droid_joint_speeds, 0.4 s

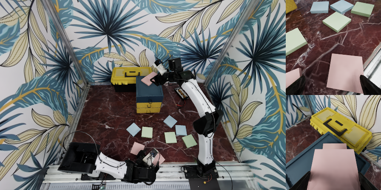R joints 22 122 134 -50 -19 -15, 510 -40 302, 56 58 -59, 72 -70 -1, 75. L joints -97 85 27 6 -43 -36, 74 -7 46, 60 -53 -60, -69 -72 -5, 93. Camera -101 67 882, 62 -3 -78, -2 -100 2

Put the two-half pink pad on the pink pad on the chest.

[0.00, 0.00, 0.00, -0.01, 0.00, 0.00, 0.32, -0.02, 0.00, -0.01, 0.03, 0.02, 0.02, 0.00]
